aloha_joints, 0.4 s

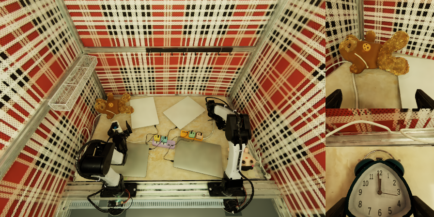R joints 2 126 92 -55 47 92, 419 -413 53, 2 -73 -69, -100 0 -3, 84. L joints -3 91 10 79 -22 -5, 356 344 137, 95 30 -5, 30 -95 7, 93. Camera -123 57 890, 63 0 -77, -1 -100 0
[-0.060, 1.591, 0.173, 1.377, -0.385, -0.083, 1.00, 0.037, 2.201, 1.607, -0.967, 0.817, 1.607, 0.90]

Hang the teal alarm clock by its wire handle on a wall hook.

[-0.060, 1.591, 0.173, 1.377, -0.385, -0.083, 1.00, 0.034, 2.203, 1.593, -0.947, 0.817, 1.602, 1.00]
